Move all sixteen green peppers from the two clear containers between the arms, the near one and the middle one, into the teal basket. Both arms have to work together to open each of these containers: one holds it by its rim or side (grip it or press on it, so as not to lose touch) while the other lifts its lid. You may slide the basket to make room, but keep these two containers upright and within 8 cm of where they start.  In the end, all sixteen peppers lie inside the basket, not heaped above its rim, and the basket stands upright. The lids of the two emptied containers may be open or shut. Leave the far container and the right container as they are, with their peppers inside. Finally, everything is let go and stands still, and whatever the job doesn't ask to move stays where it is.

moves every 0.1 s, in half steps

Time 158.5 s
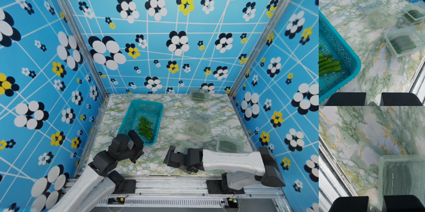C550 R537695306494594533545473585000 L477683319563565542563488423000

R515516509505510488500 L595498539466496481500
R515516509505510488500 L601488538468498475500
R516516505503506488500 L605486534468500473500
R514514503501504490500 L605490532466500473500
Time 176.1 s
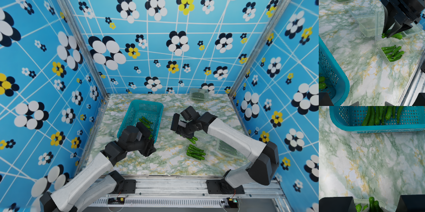C550 R534682346460589522525488596018 L488678324571558539561477424044

R412462516490500517500 L407502467535496517500
R410470514490498517500 L405504467534496519500
R408474514490498517500 L405508465532496519500
R406478515490498517500 L430516473520498518500
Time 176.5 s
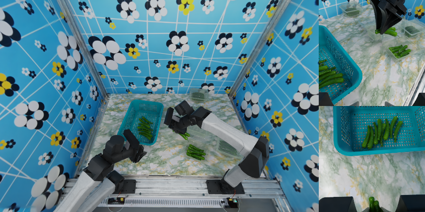C550 R523677350453586522525490596018 L477675320569551551563492423044

R402482519492498517500 L457522482510500517500
R399486523494498520500 L483526486501504514500
R395490522494498520500 L489522489499502510500
R391492528496498522500 L489516493499500508500
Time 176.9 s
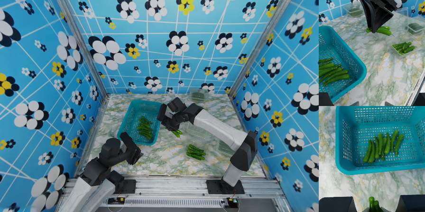C550 R511675354447583520525493596018 L472675318567551554564498423044

R385490531498498524500 L490514495501500506500
R384488533500498526500 L490510495
R383488531500498526500 L494506497
R383488531500496526500
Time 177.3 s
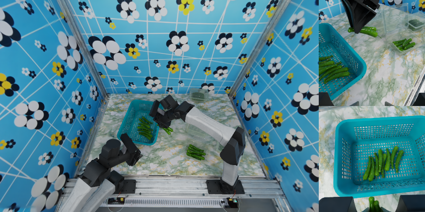C550 R499674358442579520526495596018 L471677317566553554563499423044

R383488531500496524500
R383490531500496524500
R385492529500496524500
R387502526498496526500
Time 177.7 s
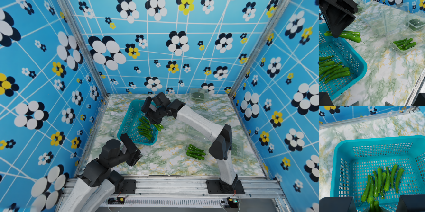C550 R484672365434572521526496597018 L471677317565553554564500423044

R389510524498496526500
R400534521497496516500
R408554518495496506500
R431574510492496495500
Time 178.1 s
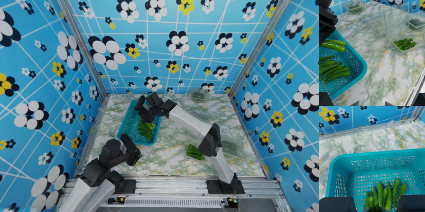C550 R471676369429567520525497597018 L471677317565553554564500423044

R454592500491498487500
R479604490488500481500
R489610489488500477500
R491606491490500477500
